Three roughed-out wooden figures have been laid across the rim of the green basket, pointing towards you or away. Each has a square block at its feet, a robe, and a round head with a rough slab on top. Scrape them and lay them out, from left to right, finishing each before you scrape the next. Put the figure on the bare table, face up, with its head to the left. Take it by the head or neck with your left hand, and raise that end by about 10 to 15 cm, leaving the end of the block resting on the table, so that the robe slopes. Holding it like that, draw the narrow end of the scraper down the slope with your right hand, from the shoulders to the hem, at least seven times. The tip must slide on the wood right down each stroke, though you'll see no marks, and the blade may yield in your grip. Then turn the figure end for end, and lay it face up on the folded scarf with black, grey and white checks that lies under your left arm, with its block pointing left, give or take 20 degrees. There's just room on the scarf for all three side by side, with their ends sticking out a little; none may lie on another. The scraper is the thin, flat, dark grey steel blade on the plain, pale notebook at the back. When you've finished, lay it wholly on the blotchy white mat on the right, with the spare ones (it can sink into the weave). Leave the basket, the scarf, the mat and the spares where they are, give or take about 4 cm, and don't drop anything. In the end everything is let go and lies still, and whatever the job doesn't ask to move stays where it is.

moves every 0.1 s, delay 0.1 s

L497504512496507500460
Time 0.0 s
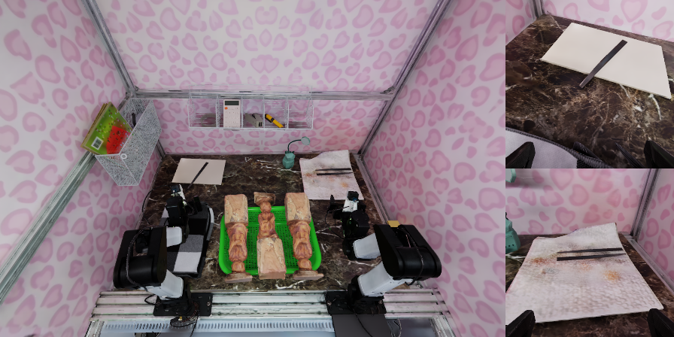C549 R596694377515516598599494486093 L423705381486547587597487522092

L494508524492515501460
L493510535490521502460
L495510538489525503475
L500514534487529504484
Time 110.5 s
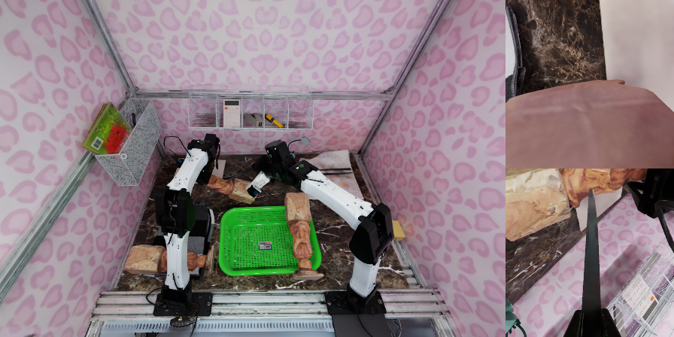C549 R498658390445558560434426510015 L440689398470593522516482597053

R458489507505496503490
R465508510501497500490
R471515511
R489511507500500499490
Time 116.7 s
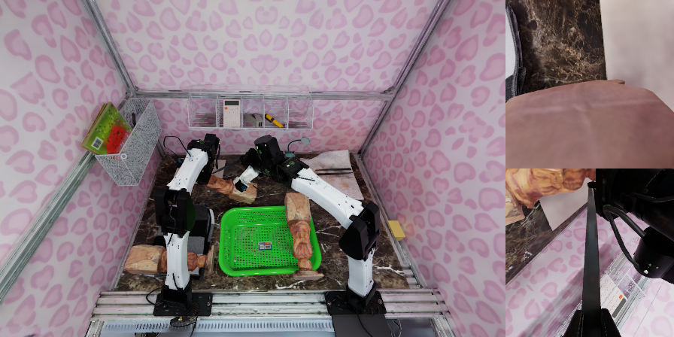C549 R485653392440551562437422503015 L440689398469593522516482597053

R489520505497499497490
R503515501497500497490
R518511498497501497490
R528515497495503495490
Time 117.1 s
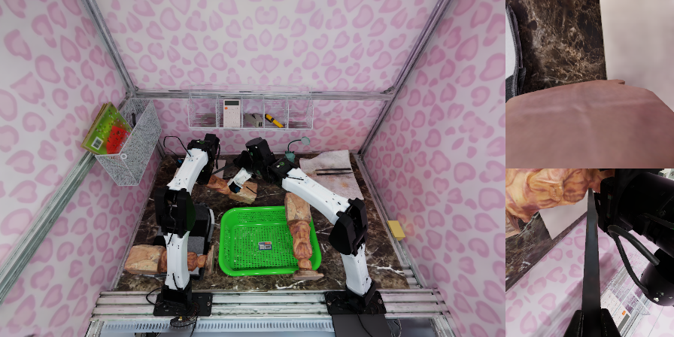C549 R481656394440552561437423503015 L440689398469593522516482597053

R536519493494504494490
R542521492493504493490
R543524492492504492490
R541526492492504492490
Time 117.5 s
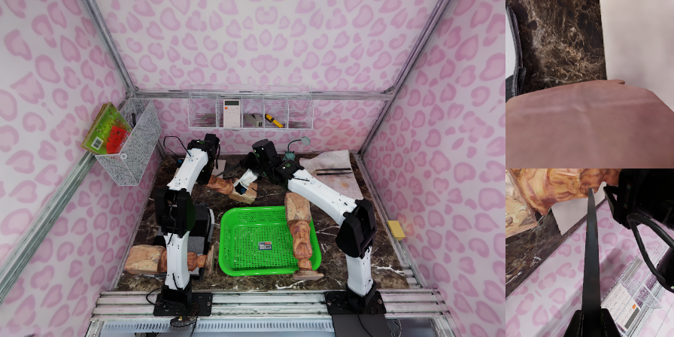C549 R489659393443554562436424507015 L440689398469593522516482597053

R535525492492503493490
R532525490492503493490
R529507487495502495490
R528488483499501498490
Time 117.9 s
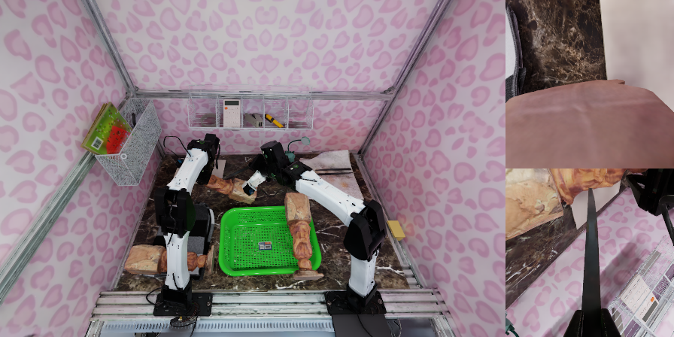C549 R497662394447557562434426512015 L440689398469593522516482597053

R506476485502498500490
R485463491506496504490
R468467499507494505490
R458478501506493504490
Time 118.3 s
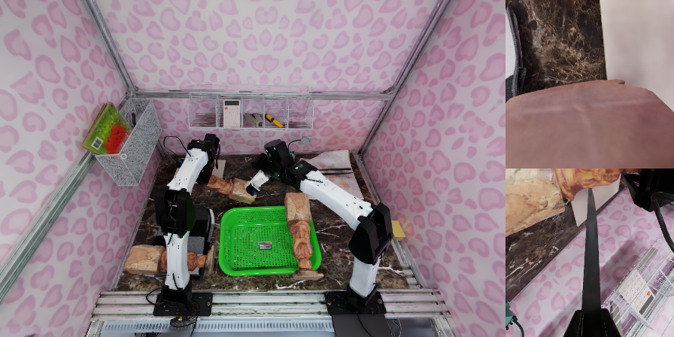C549 R496653391444553564436424508015 L440688398469593522516482597053

R459498504502494502490
R466518507499495499490
R473525508498497497490
R489521505497498497490
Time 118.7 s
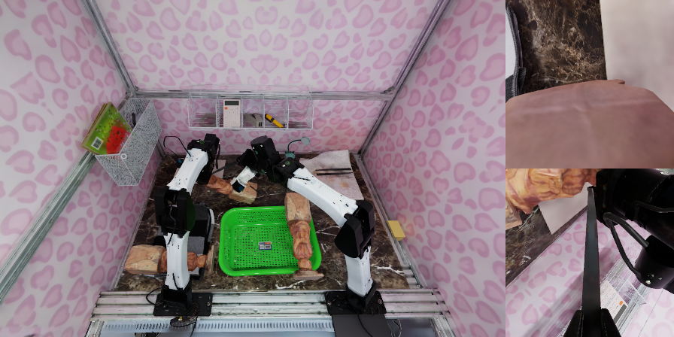C549 R483655393440551561437423503015 L440688398469593522516482597053

R501514501497500497490
R518511497497501496490
R528515496495503495490
R536519493494504494490
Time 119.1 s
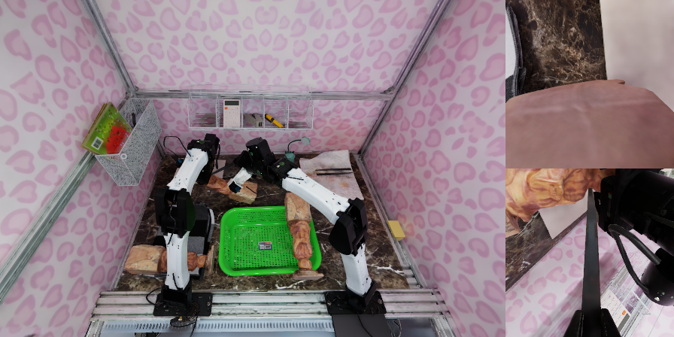C549 R482657394440551561437423503015 L440688398469593522516482597053

R543522492493504493490
R543524492492504493490
R540526492492504492490
R534525491492503493490
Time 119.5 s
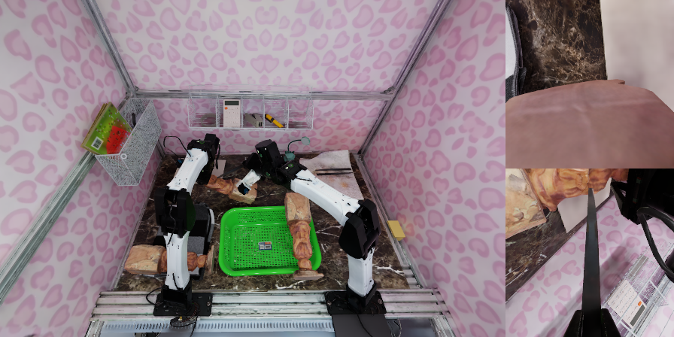C549 R493660394445555563435424509015 L440688398469593522516482597053

R530525490492502492490
R529507487495502495490
R529489483499501497490
R532477480501502499490
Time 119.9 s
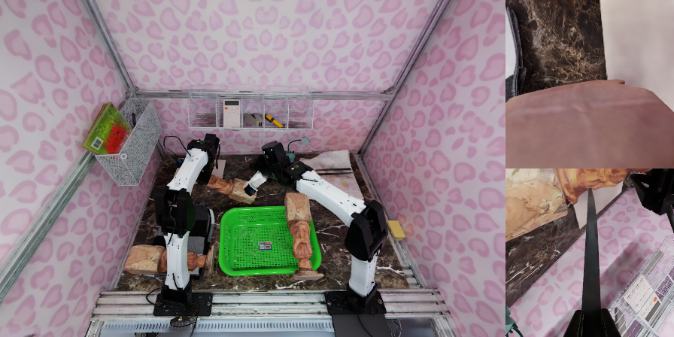C549 R499663392448559562433427514015 L440688398469593522516482597053

R535466482504503502490
R535468486504503503490
R532479489503503501490
R526490491501503500490
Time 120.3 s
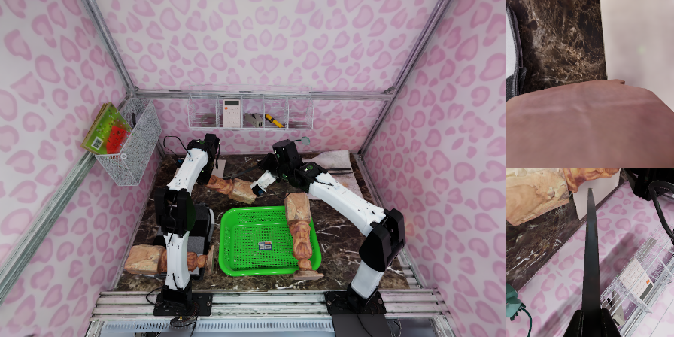C549 R506654388448555565435425512015 L440688398469593522516482597053

R521498491
R519498492
R519495493500502500490
R519493492
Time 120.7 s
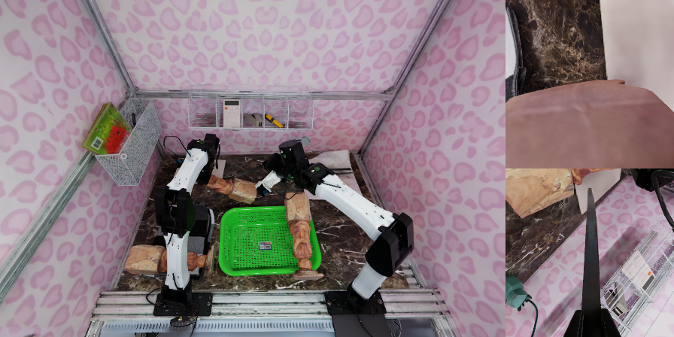C549 R510653387449555566435425513015 L440688398469593522516482597053

R518493491
R517493492501502500490
R514495493
R512497493
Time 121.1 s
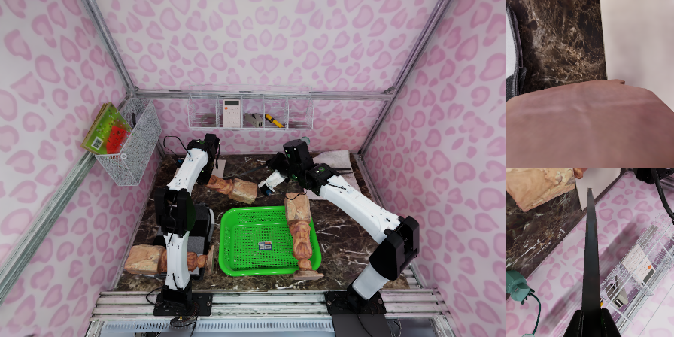C549 R513652387450554568436424514015 L440688398469593522516482597053

R510498494
R510498495
R510497495
R510497495
